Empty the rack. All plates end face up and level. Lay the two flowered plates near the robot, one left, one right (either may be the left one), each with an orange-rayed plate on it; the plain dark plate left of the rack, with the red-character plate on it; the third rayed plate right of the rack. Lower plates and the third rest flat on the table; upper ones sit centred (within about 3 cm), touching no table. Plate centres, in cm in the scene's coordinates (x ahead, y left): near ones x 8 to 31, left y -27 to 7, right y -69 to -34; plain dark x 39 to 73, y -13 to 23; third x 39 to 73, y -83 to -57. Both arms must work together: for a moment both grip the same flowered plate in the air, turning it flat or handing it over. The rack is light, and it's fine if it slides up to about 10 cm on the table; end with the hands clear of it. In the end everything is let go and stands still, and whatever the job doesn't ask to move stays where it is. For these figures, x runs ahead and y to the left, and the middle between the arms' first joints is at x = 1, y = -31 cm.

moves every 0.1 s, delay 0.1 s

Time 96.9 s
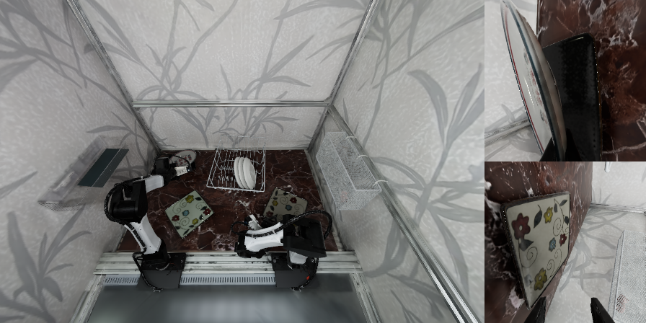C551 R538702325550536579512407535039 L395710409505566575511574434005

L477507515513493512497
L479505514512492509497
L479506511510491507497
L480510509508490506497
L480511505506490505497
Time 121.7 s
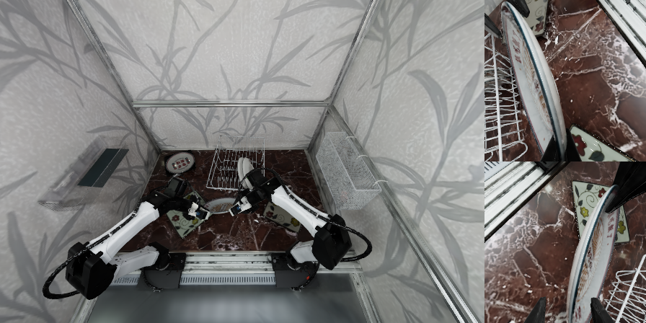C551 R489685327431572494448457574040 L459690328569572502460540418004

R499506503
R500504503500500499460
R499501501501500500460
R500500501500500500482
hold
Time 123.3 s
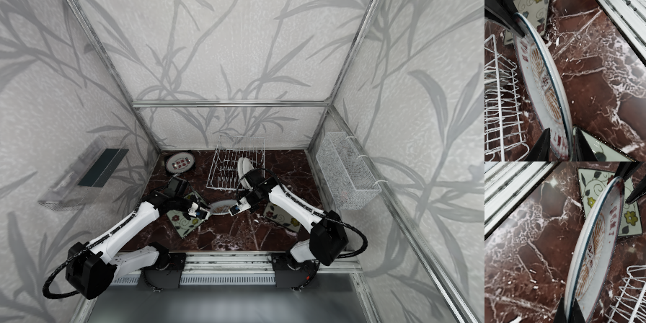C551 R490689327436577494447463576004 L460689328570571502460541418026

R494488500503497507497 L488492498
R494489499503497506497 L482485496
R494489499503497506497 L477480495
R495491498502498505497 L477481491498501502500
R497494499501498504497 L479484488497502503500
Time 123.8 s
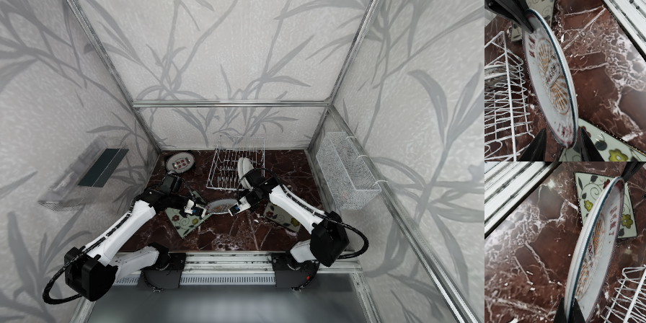C551 R489688328434575494448460575004 L455684330570571505462543418030

R508493494502500502497 L486493486496503503500
R518492489503501500497 L491498487495503502500
R529486484506503500497 L495502489496502502500
R534481482507505500497 L496502491496501501500
R531486484505505498497 L497501494497500501500
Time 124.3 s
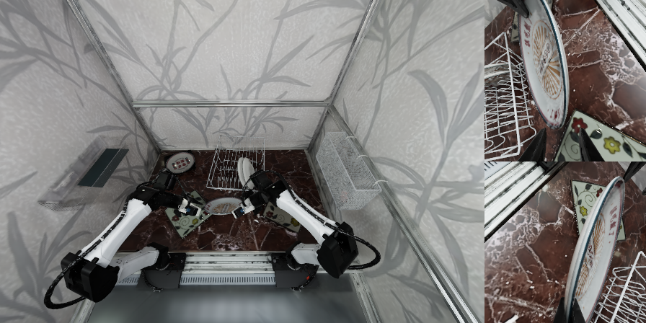C551 R493682324429571499451452572004 L452681328569572503460542419030

R531486488506506498497 L499500498494498500500
R533486492507508498497 L501499504492495499500
R533486495508509498497 L503499508491493499500
R534485506511512498497 L506500514486489498500
R533486517512515497497 L508499519483486496500
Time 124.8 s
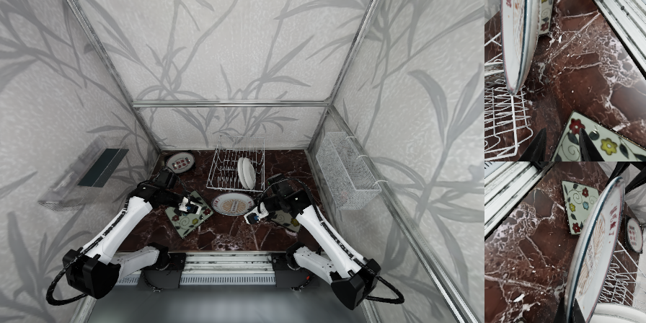C551 R505671320425565514460439568004 L452681329569572501462537415030

R527493520509513496497 L508498517486488496500
R526495527510514496497 L509498519486487496500
R527495534511515496497 L510496520486486496500
R526494535511515496497 L509496520487487496500
R526496540512515495497 L510497520486487496500
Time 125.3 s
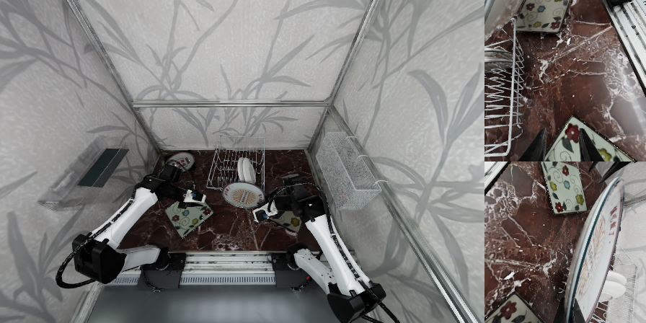C551 R515667327428561533472431566004 L455680335572570498476522405030

R527498544512516495497 L510497520486487495500
R528500547512516495497 L510497521486486495500
R530503551511517494497 L511497522486486495500
R530505553511517493497 L511497522486486496500
R530506554510517493497 L511497522486486496500
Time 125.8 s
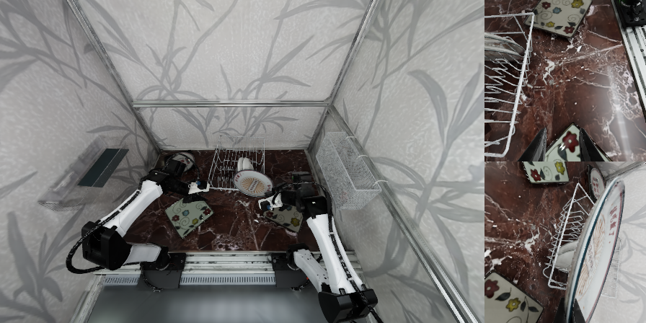C551 R523667339436558550481425563004 L458679342575566498492506401030

R532508554510517493497 L511497522486487496500
R534508555510517492497 L511498521486487495500
R535508555510518492497 L511497521486487495500
R528504545509515493497 L509498516490490496500
R529504544509515493497 L509498516490491497500
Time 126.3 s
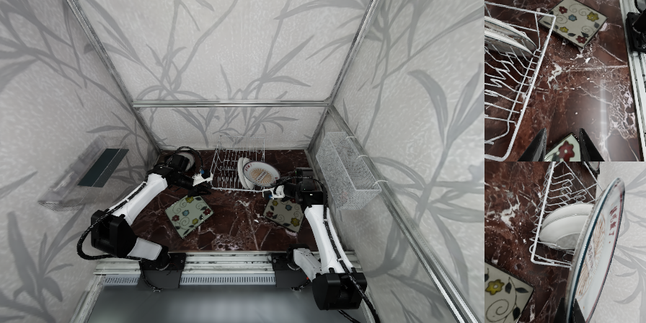C551 R532672355447558562487422561004 L461678349578563499507489401030

R532504546509516493497 L510498517489490497500
R537508551508518493497 L511498520488489496500
R532506544507516493497 L509500516490491497500
R533506544508516493497 L509499517490491496500
R534505545509517494497 L510498518490490496500
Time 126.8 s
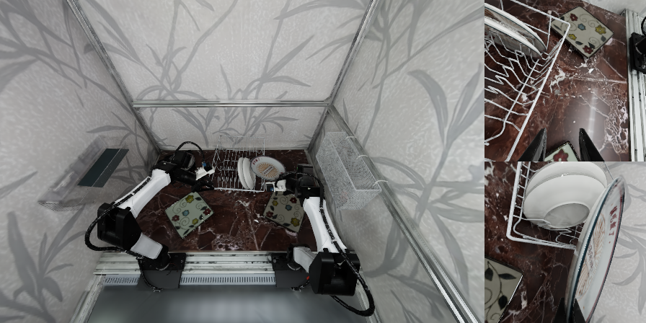C551 R540677367457557569490420560004 L464678354580560500518476405030

R539508550509519494497 L511498521488489496500
R535506543508518494497 L510499517491491497500
R535505543508518494497 L510499518490491497500
R536504544509518494497 L510499518489490496500
R540507549510519493497 L512498521488489496500
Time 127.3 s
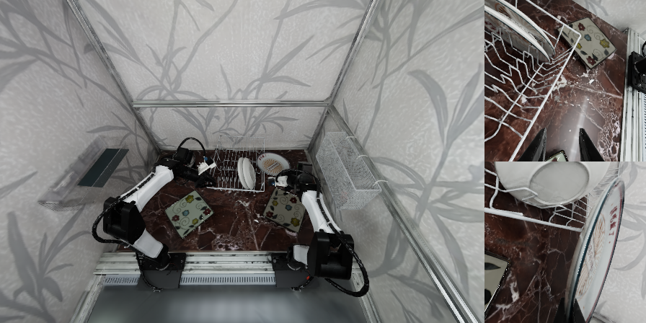C551 R548683378467557575494419559004 L466677359582557502528463411030

R536503541509518494497 L510500517491491497500
R536502541509518493497 L511499518490491497505
R537501543510518493497 L512499519489490496505
R540504546510519493497 L514499521488489496500
R543507548511520493497 L514501522487489495500
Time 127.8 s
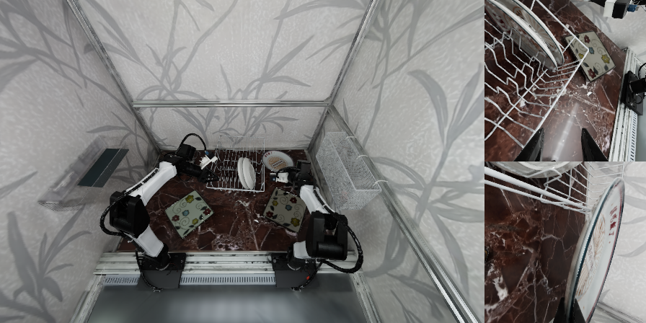C551 R555691389477557579497419558004 L469676366584555505537450421034

R544503550512521492497 L515500522486488495500
R543498551514521492497 L515499523487488495500
R543498552515520492497 L516499523486488495500
R544498551515520492497 L517499524486488495500
R543497549515519492497 L517500523487488496500
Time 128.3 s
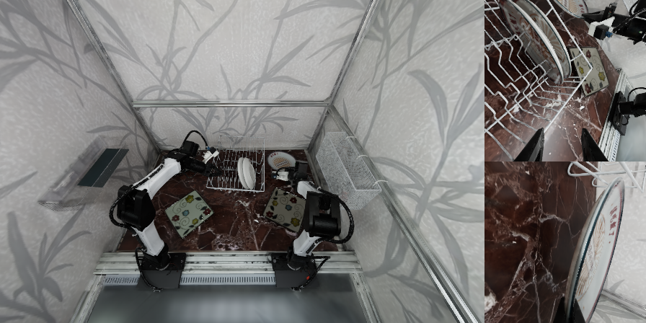C551 R564705400489559580500419559004 L473676373585552508544436437034

R542500546514519492497 L518502524486488496500
R541503544514518492497 L520503525485487495500
R538500539514517492497 L518503524487488496500
R535502534513516493497 L523507525486487496500
R533501529512515494497 L526507526486487496500
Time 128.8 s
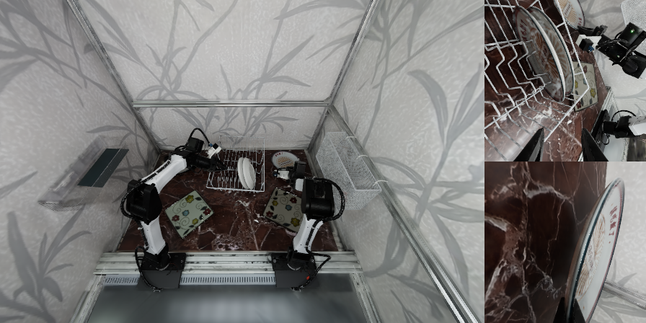C551 R572716410499557582502418557004 L478676381586549511549424458034

R529494527512513494497 L524507523489489497500
R526494523512512495497 L522509520492491498500
R524493521512511495497 L519510517494492499500
R522494520511511495497 L519510517497493499500
R521493517510511495497 L516509515499495500500
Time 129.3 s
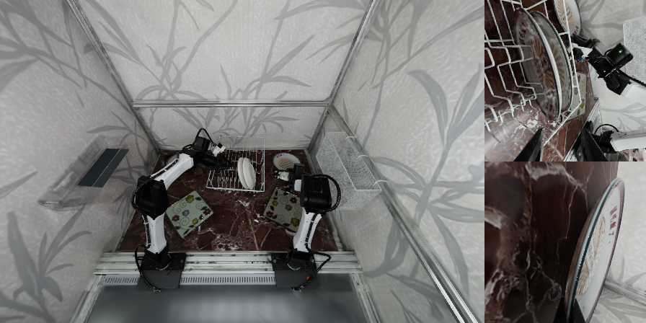C551 R574723413502556583503417556004 L486678386588547511548416475034

R521493516509511495497 L511507512501496501500
R521493515509511495497 L506504512502496502500
R520496514509511496497 L504503510503496502500
R520498513508511496497 L504503510503497502500
R520500512507511496497 L504505509503497502500
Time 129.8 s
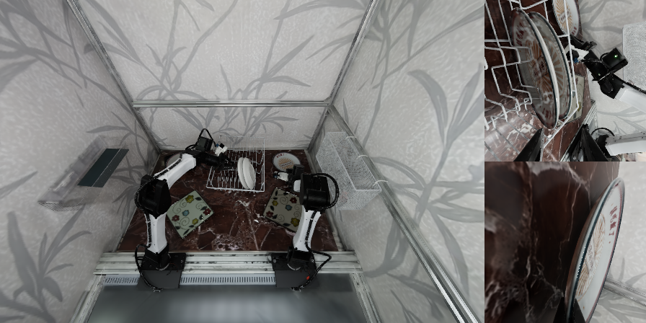C551 R575725414502554584502416554004 L488679387588546512548415478034

R520502510506511496497 L503505507503498502500
R519501509505511496497 L502504505
R519500508504511496497 L501502503
R519500507504511497497 L500502502
R519499507504511497497
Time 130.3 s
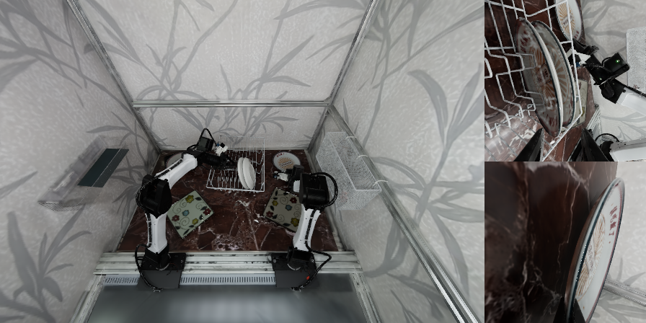C551 R575726415503552586502414551004 L489680389587548515550417477034

R519500507503511497497
R519500506503511497497
R517499506503510497497
R515498504502508497497
R512498502501507497497
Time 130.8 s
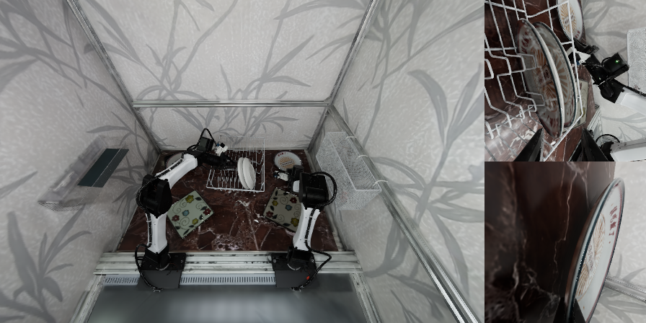C551 R577726417506550587503413550004 L489681389586548515550417477034

R509498501501505498497
R506497501501503498497
R502497501
R500497501
R499497501
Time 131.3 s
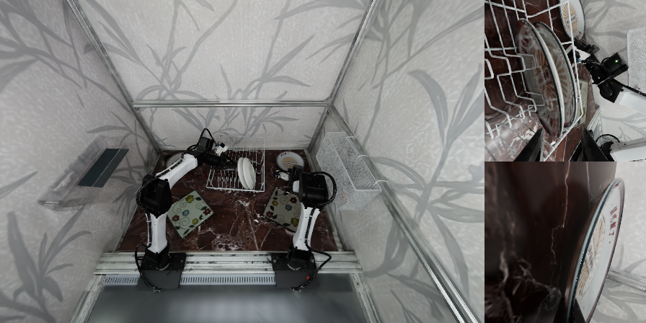C551 R580726417512549586505413549004 L489681389586548515550417477034

R499497501
R499497501
R499497501
R499497501
R499497501
R499497501
R499497501
R499497501501499500514 L506503502497498500500
R500497501500499500507 L513506505495497500500
R500499500499499500511 L520510505495497500500
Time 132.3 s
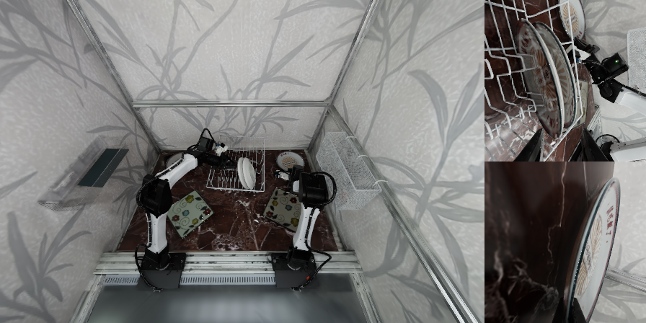C551 R580725418513547587504412547009 L490681390587548515550416478034

R499505496496499501500 L522514505496497500500
R498508494495499501511 L515512505498497501500
R497508494495500501508 L507506507500497501500
R496505486495500501500 L501503509501496501490
R495501479496500501500 L499502509502496500490
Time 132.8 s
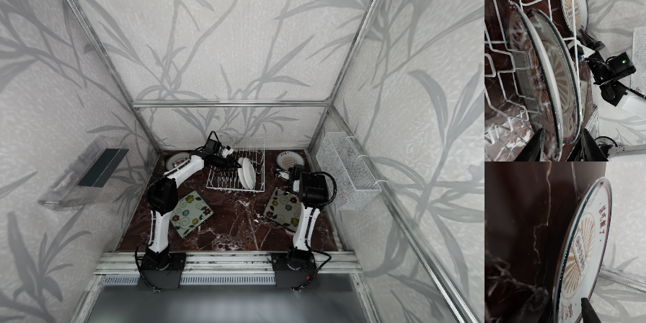C551 R580724419513546588503411546023 L497685389587549512550415482032

R495499472496500501500 L499504508501497500482
R494498469496500501500 L498507507501497501487
R494491470496500501500 L503512506500497501493
R494484471496500501500 L507514506
R492477472497501505500 L507512505
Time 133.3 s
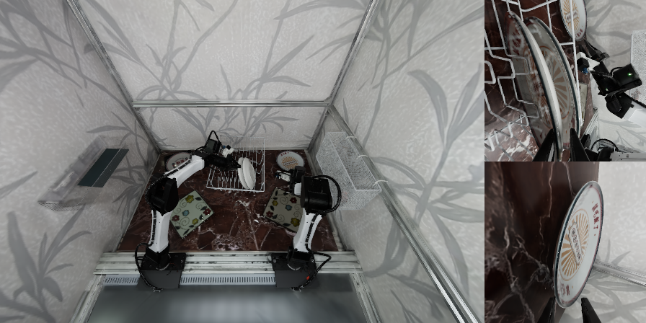C551 R579717411513545588503411545023 L497686391587548514549415481013

R490477471496502508500 L506509503
R489489473494502510500 L502505503
R487493473493504515500 L500502504
R485496472493505520500 L499502505
R486501473492505520500 L499502504
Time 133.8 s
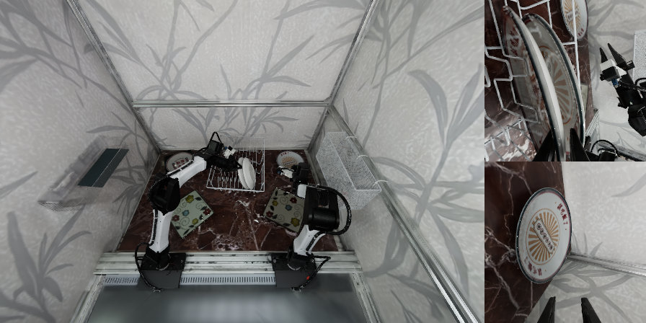C551 R578699406512540591510408539023 L499688391587548513550415481013

R484496474493505523505 L499500504501498501488
R482495475493505526505 L499498503501498501488
R479492474493506528505 L499498503
R478488475494506530500 L499497502
R478487477495507531500 L499488502500499498500
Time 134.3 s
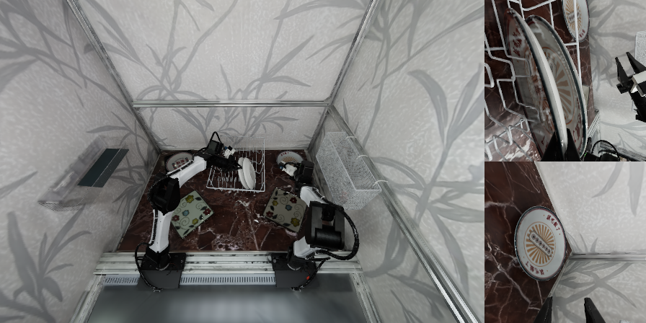C551 R573686399508539592534413534029 L499688391586548514550416481004

R479486479495507531500 L500478501500499496498
R480484481495507531500 L497467501500499493498
R480482482496507531500 L495455501500499490498
R481481482496507531506 L492442500500500487498
R481482481495507531506 L488429499500500484498
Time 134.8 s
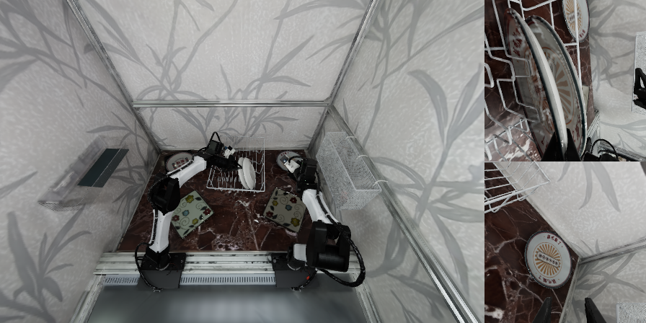C551 R567671393502536593563427527030 L499688391586549514550415483004

R482482481495506532500 L484417499501501481498
R486493486494505524500 L487423497504502484498
R486494487494505524500 L488417495507502484498
R489504491493503517500 L493426492508503486498
R488496489494504520500 L486426490508504487498
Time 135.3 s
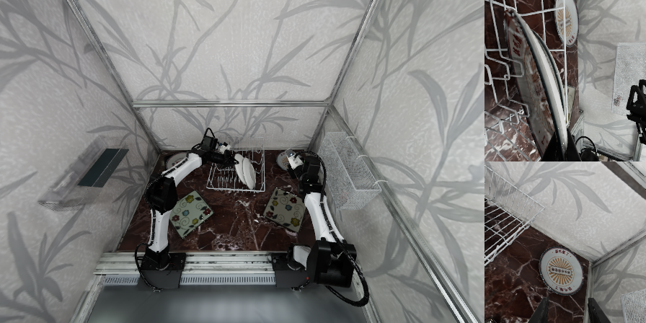C551 R562659388498533594583448521035 L495679394590542515543410491004

R487487487496504523500 L477423491509504487498
R488490489497503519500 L480428491509504488498
R488486488497504521500 L472427491510504490498
R488489488496504522500 L468430491510504492498
R489493490495504519500 L470436491510503493498
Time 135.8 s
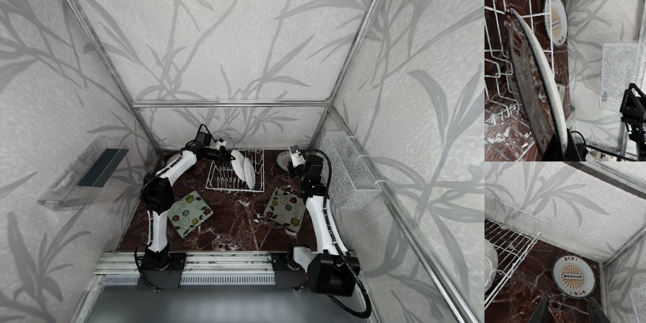C551 R559649384495530595593466516035 L490670394592537514538408491004

R490492490496504519500 L471442490509503493498
R491495491495503517500 L479446486509504493498
R493497493495503516500 L485447484509506493498
R493498494495503514500 L488446484510507492498
R494502496495502511500 L490448485510506492498
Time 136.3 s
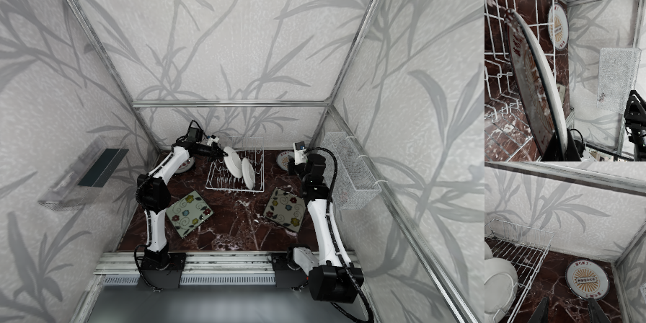C551 R557641380493527596598484512035 L481665396591538516539408493004

R495504496495502510500 L493452486510506492498
R496505497495502509500 L496457486509505492498
R496504497495502509500 L498457486509505492498
R495501497496502508500 L498456486510505492498
R496501497496502508500 L498456486510505492498
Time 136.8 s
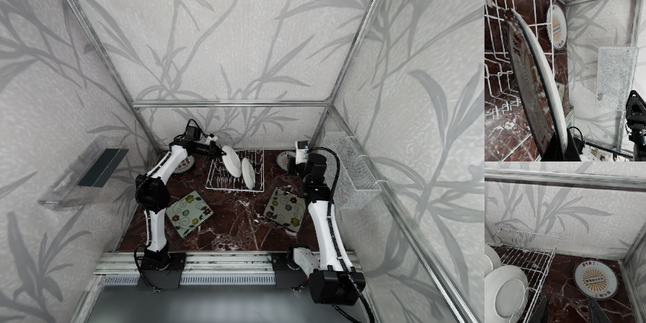C551 R556638379492526596599494510035 L479664395591537516539408492004

R496503497496502507500 L498459487509505493498
R498506499495501505500 L499467490507504494498
R498509500495501503500 L500481495505503496498
R499510501495501502500 L501495499502502498498
R499511501495501502500 L502502501
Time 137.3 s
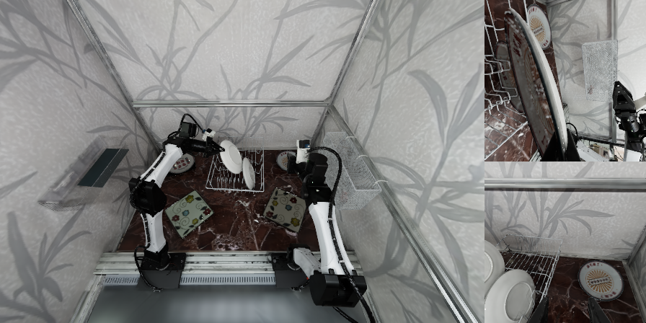C551 R555636378491525596599498510035 L478652392594530515532407483004

R499511501495501502500 L502504502
R500509502496501501500 L502504502
R500508502497501501500 L501504503
R501505503 L501504503
R501504502 L501504502
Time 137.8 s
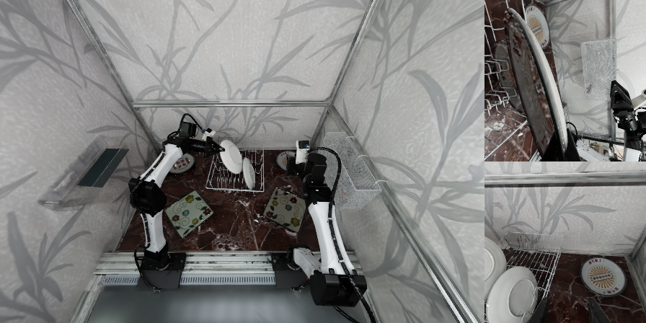C551 R554638377490528596599501510035 L478652392594529515532407482004

R501502502 L501504502
L501504502
L501505502
L501505502
L501505502
L501504502
L495498498500498502498
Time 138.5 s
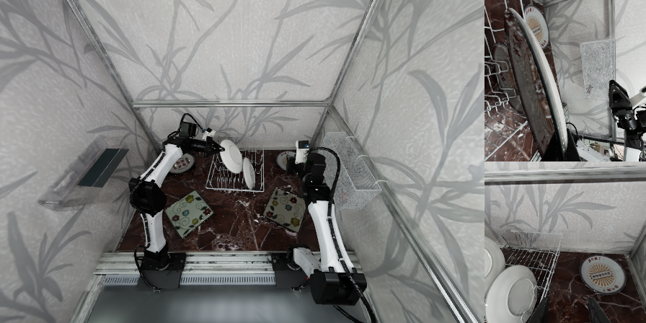C551 R555639378491529595600501509035 L478651392595529515531407481004

L489490494502497504498
L482482485507496509498
L476475476510494514498
L471471468514492520498
L469467461516492523498
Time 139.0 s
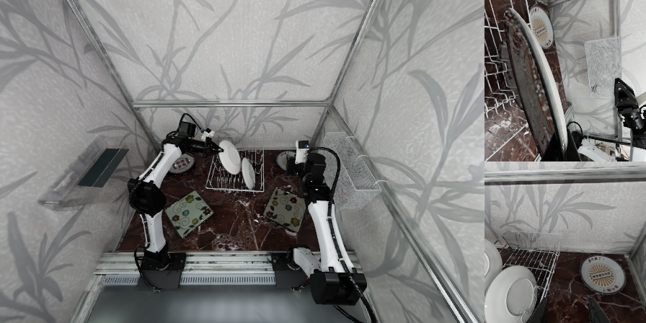C551 R554639378491529595600501509035 L476651390593534516537410478004

L469472460517492526498
L470483460516493528498
L471496462514493530498
L472505463512493532498
L470511464511493533498
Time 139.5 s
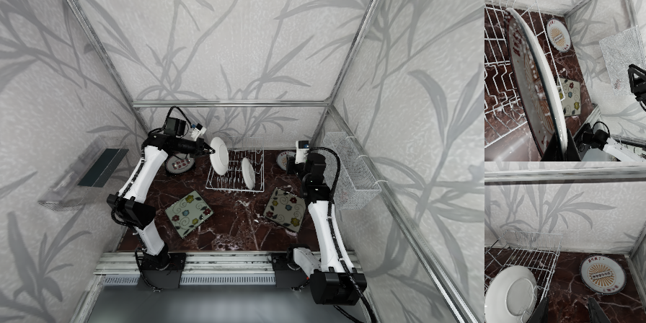C551 R554639378491529595600501509035 L468641377581550530558428462004

L468516465510493533498
L465521467510493534498
L464523468510493535498
L463526470510494535498
L463528472510494535498
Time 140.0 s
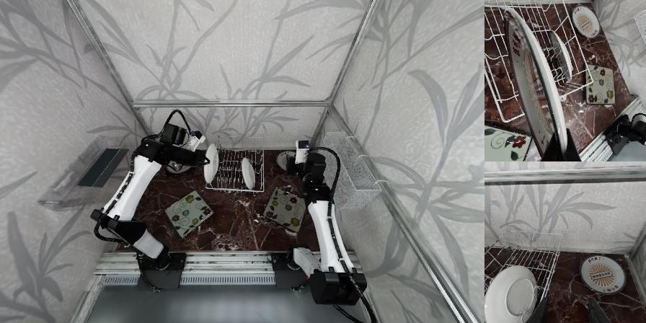C551 R554639378491529595600501509035 L462644363562569537577455454004

L461531474510493536498
L460533476510493536498
L459535477511493537498
L457536479511493537498
L457535481512493537498
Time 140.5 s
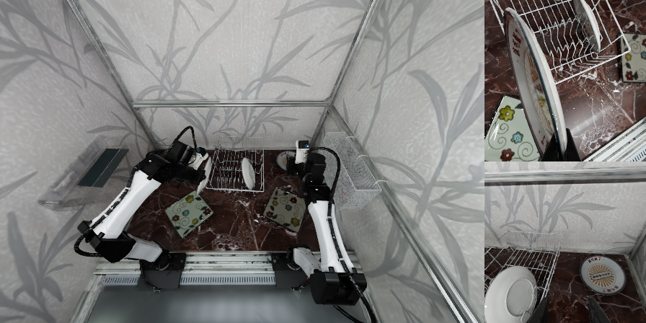C551 R554639378491529595600501509035 L457656350539583541585485449004

L456533484513493536498
L461522493513492529498
L461521495514492529498
L461522495515492530498
L462519496514492527498
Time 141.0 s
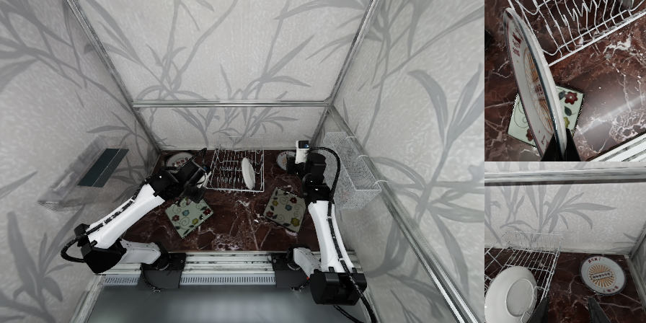C551 R554638378491529595600501509035 L451669340517588544582512444004

L460521494514492528498
L458521495516492530498
L459517497516492528498
L459519496516494530498
L458520497518495531498
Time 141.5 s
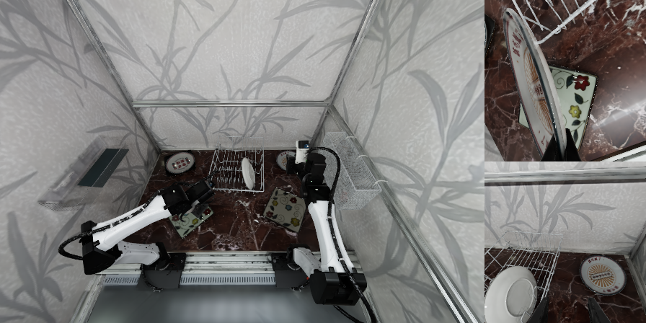C551 R554638378491529595600501509035 L448682333500589546576530442004

L459515499517495530498
L459517498518496531498
L459517500520497533498
L459515501519498533498
L460517501519500534498
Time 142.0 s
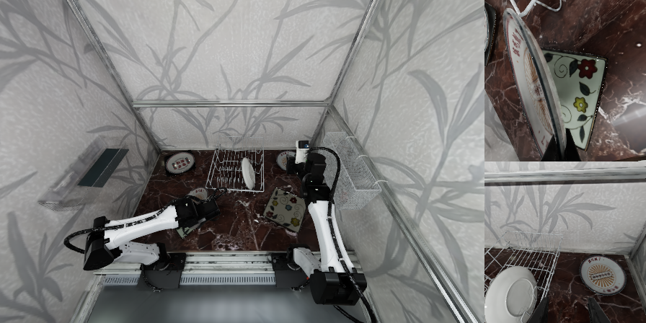C551 R554638378491529595600501509035 L444694327485585550566547441004

L461515504521502535498
L462509506521503532498
L465511507520505532498
L470511510522507531498
L472507511521507530498
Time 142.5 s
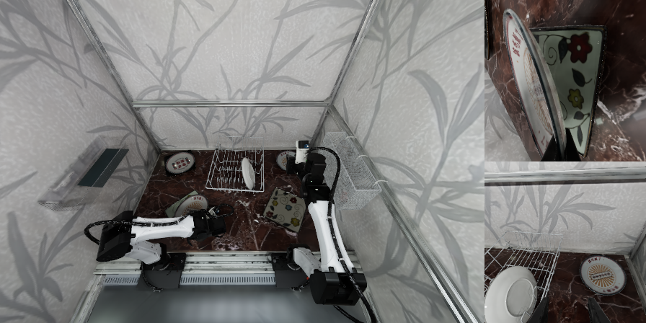C551 R554638378491529595600501509035 L441708323470579554555560442004

L473507512520507528498
L474501515520507523498
L474493516520508522498
L473495514517507520498
L475497512514505517498
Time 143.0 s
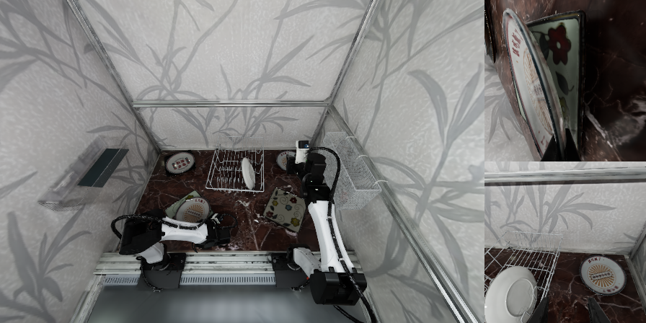C551 R554638378491529595600501509035 L440719323463571560544570444004

L475499511512504516498
L476498508510503515498
L477498506509503514498
L477500505508503513498
L477501504507502512498
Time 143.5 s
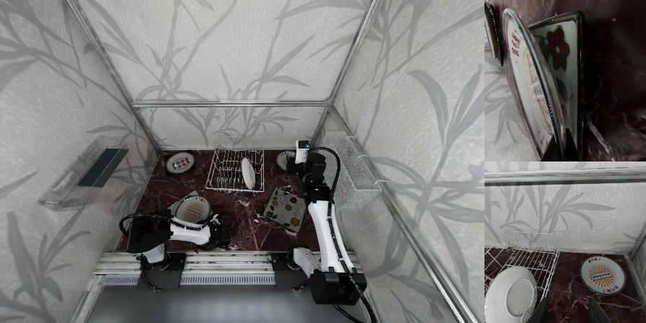C551 R554638378491529595600501509035 L439721325461566565539575447004

L478503503506502511498
L479504502505501510498
L479506501505501510498
L480505501504500509498
L481503500504500508498
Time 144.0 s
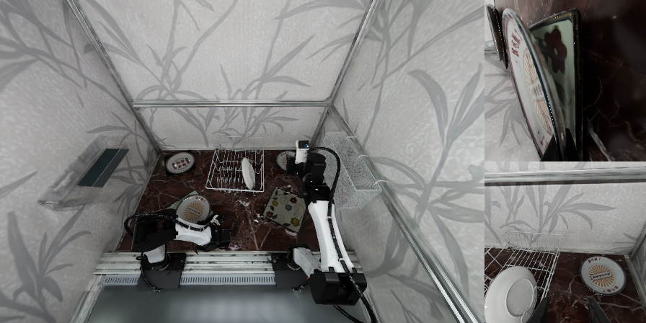C551 R554638378491529595600501509035 L438722326460562568535578448004

L481501499504499507498
L481501499504499506498
L481501499504499506498
L481501499504499506498
L483500499503499506498
L486499498502499505498
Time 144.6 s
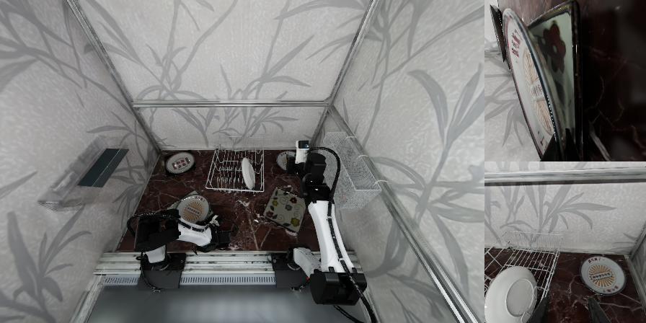C551 R554638378491529595600501509035 L437723326460559570532580450004

L490498499501499504498
L493498499500499503498
L494498499
L494498499
L495498499
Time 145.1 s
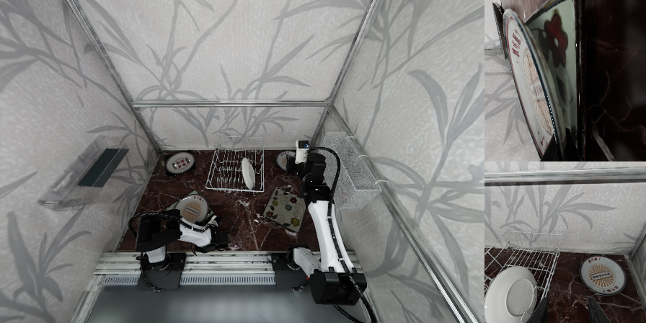C551 R554638378491529595600501509035 L435723326459558570532581452004

L495498499
L497498499
L498498500
L498498500
hold
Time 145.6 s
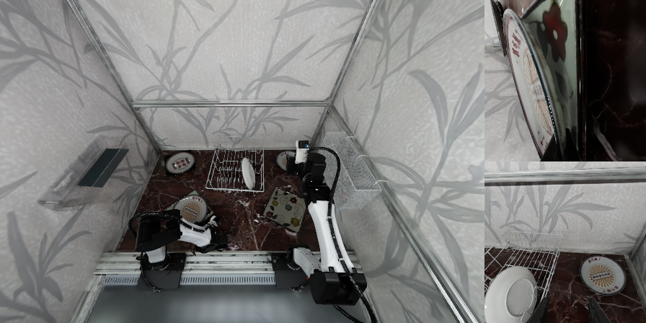C551 R554638378491529595600501509035 L434724326457558569532581451004

L500498501
L500498501
L500498501
L500498501
L500498501
L500498501
L500498501
L500498502501501501514
L500497502501501501508
L500497502501501500511
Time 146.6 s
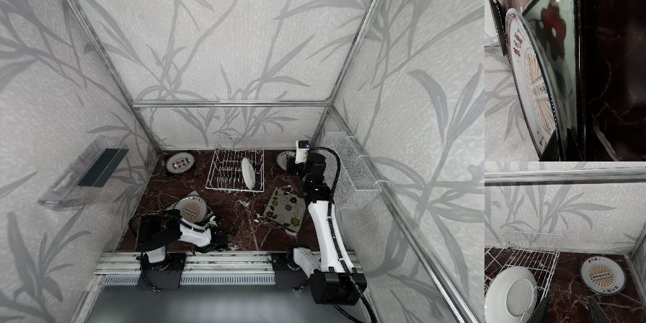C551 R554638378491529595600501509035 L434723326457558569531581451009

L501498501
L501497502500500499512
L501498502499500499509
L505495496499500499505
L509493489
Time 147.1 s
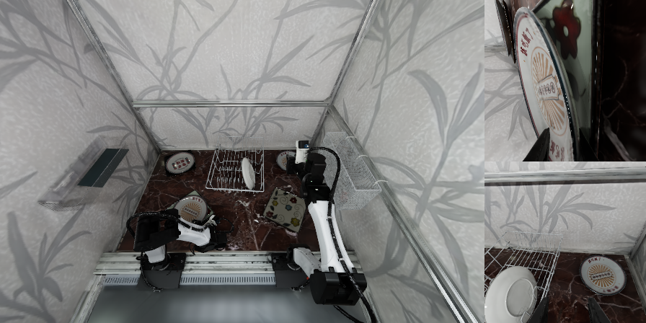C551 R554638378491529595600501509035 L433722326456557570530582452024

L513489484
L516485481
L515478481
L511472482
L512463488499498497500
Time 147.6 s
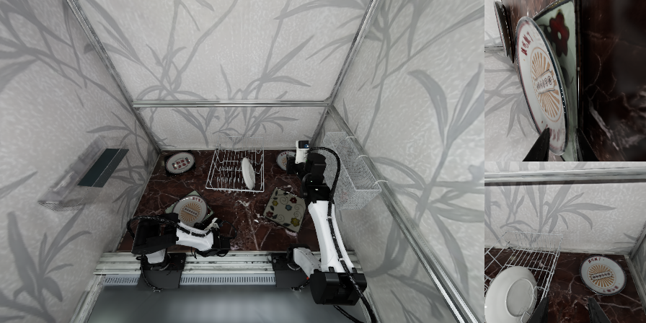C551 R554638378491529595600501509035 L438719321458560569533580450024

L515455494497497493500
L519455505495496486500
L521460513493495483500
L519470520491494483500
L521476523490496482500
